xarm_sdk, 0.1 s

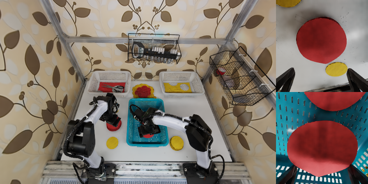R 204 -3 56, -6 -3 -100, 23 -97 2, 88. L 274 259 85, -5 2 -100, -42 -91 0, 92. Camera -99 76 900, 62 -1 -79, -1 -100 0
right.set_servo_cartesian([203.8, -2.6, 55.6, 178.9, 3.6, 13.3])
right.set_gripper_position(803)
left.set_servo_cartesian([274.3, 258.9, 85.1, 179.9, 3.0, -24.5])
left.set_gripper_position(843)

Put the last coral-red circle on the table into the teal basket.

right.set_servo_cartesian([201.9, 4.4, 42.1, 179.7, 3.1, 13.0])
right.set_gripper_position(768)
left.set_servo_cartesian([274.2, 258.9, 85.2, 179.9, 3.0, -24.5])
left.set_gripper_position(850)
